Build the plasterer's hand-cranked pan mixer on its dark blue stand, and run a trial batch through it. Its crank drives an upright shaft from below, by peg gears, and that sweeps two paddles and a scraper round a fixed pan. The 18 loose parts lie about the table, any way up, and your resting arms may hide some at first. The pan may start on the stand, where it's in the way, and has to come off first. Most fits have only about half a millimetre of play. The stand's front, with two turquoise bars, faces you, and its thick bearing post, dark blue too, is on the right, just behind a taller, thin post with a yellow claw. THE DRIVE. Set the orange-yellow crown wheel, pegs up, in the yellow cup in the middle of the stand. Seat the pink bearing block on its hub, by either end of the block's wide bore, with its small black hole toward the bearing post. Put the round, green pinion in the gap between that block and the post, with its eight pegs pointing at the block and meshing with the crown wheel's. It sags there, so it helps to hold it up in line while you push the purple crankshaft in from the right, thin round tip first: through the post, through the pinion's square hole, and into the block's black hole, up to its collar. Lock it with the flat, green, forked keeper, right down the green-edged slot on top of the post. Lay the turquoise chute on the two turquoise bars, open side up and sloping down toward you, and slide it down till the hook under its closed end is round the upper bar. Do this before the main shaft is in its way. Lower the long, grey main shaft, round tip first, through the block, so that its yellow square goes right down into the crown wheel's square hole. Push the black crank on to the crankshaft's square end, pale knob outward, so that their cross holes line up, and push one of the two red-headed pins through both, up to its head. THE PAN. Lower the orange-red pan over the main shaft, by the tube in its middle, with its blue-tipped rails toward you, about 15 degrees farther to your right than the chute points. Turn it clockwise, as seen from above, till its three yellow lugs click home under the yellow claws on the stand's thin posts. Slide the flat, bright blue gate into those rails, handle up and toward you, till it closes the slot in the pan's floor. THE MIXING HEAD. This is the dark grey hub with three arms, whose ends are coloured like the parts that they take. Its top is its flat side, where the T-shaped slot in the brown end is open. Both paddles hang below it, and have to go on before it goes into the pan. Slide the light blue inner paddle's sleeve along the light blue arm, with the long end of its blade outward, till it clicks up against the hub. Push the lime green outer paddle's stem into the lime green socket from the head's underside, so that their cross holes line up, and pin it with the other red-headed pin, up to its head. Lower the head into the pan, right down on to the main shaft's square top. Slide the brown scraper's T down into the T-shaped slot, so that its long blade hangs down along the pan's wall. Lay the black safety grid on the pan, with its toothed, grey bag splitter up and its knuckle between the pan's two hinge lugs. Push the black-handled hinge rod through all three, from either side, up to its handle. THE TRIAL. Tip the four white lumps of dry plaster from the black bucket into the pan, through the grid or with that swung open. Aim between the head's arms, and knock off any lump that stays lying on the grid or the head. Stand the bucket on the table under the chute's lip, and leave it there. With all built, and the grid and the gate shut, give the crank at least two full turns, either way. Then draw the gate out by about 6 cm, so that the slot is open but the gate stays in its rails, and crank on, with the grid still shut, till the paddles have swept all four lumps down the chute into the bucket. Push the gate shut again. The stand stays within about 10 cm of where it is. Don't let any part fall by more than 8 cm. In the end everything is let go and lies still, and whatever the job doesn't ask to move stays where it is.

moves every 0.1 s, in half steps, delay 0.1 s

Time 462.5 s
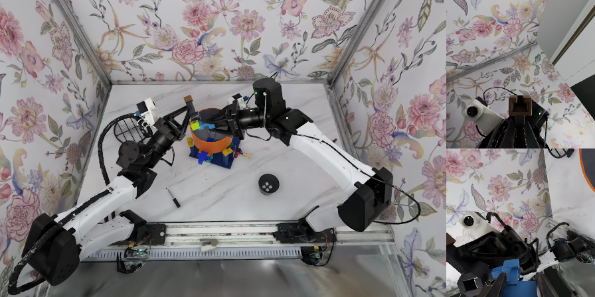C560 R492645356404529504527593476027 L480630362565458564495414449007

R503492504491502505490 L521552505487506512494
R500490502500500500490 L521552505487506512494
R500490502 L521552505487506512494
R500490502 L521552505487506512494
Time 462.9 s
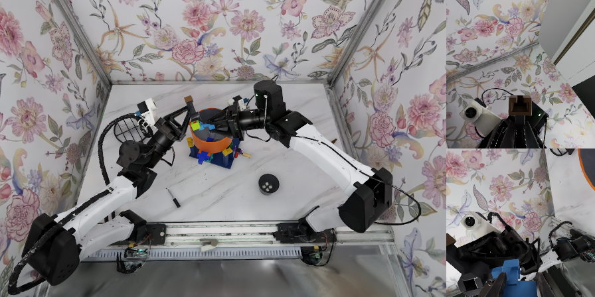C560 R492645356404528504526593474027 L481630362565459564495414450007

R500492502 L521554505485506512494
R501492504 L521554507485506512494
R501492504 L521554507485506512494
R501492504 L521554507485506512494
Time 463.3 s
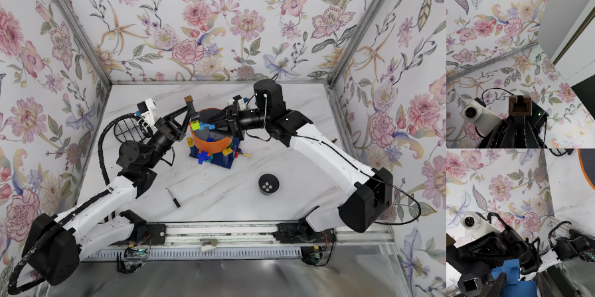C560 R492645356404529504527593474027 L481630362565458564495414449007

R500494502 L521554507485506512494
R500492502 L521554507485506512494
R498492500500500500490 L521554507485506512494
R498490500 L521554507486506514494
R496482499493502493490 L521556507486506514494
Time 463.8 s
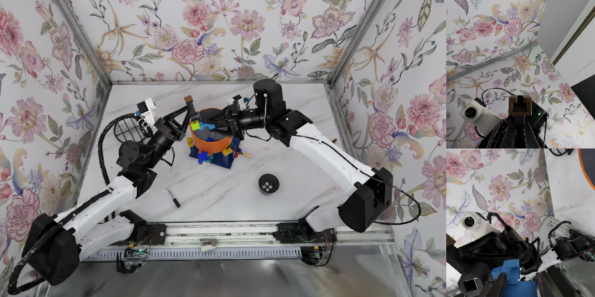C560 R492645356404529504527593474027 L480630362565458564495414449007

R494478499489502489490 L521558507486506514494
R496482499501502492490 L523562507484506514494
R498490500514500496490 L528570510482508516494
R500500502513500508490 L530578512478508519494
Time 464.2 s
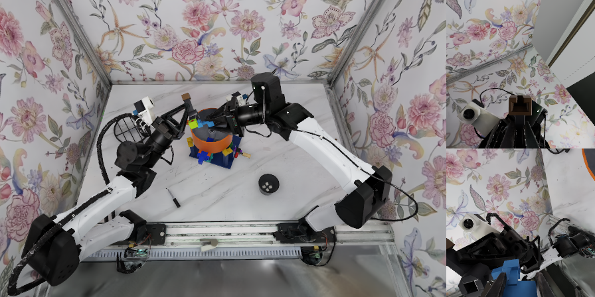C560 R491642356405532503530591472027 L479627361563454563493416446007

R503502506511502519490 L530580512478508519494
R503504504500504516490 L530580512478508519494
R502502502487506512490 L532578510478508519494
R500496500492504503490 L529574508480508517494
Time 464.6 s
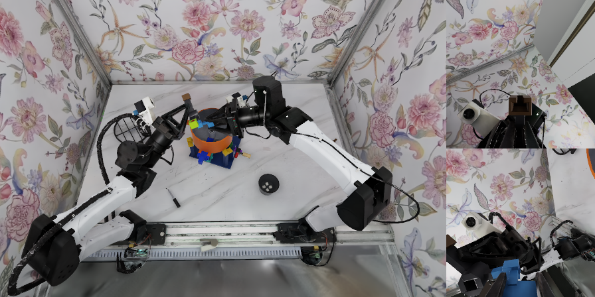C560 R491643356404528503527593474027 L479628361563456564494415447007

R500494498502502498490 L529574508480508517494
R500494498 L529574508480508517494
R500494498 L529574508480508517494
R500494500 L528574510480508519494
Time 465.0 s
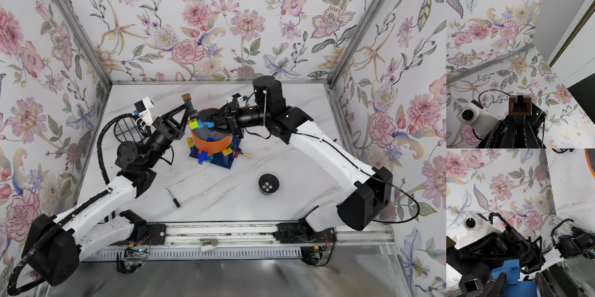C560 R492642356404529503527592472027 L480628361563455564493415447007

R498496500 L528576510480508519494
R498496500 L530576510480508519494
R498496500 L530576510480508519494
R498496500 L528576510480508519494
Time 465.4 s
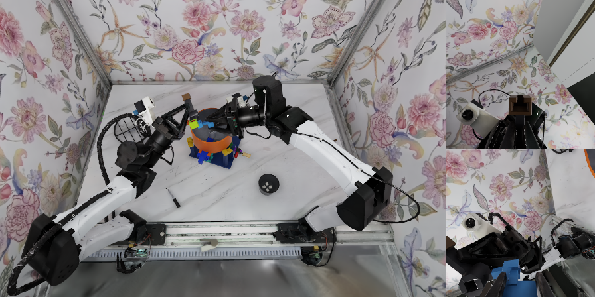C560 R492642356404529503527592472027 L480627361563455563493416447007

R498496500 L528576510480508519494
R502502502 L530576510480508519494
R505510505502502500490 L528576510480508519494
R505510505 L530576510480508519494
R505514505 L530576510480508519494
R507520505500502500490 L528576510480508519494
R507522505 L528576510480508519494
R507526505502500500490 L530576510480508519494
R509530505504500499490 L530576510480508519494
R509528505514500498490 L528576510480508517494
R506526503522498497490 L528574510480508517494
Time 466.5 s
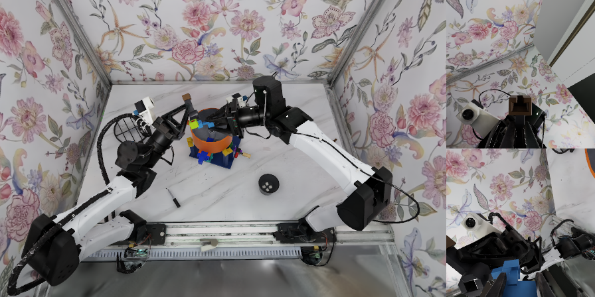C560 R492643356404528503527593473027 L480628361563456564494415447007

R506522503528500496490 L527572508480508517494
R509520505532500496490 L527572508480508517494
R508520503524500497490 L527570508480508517494
R508518501518502498490 L527568507482510515494
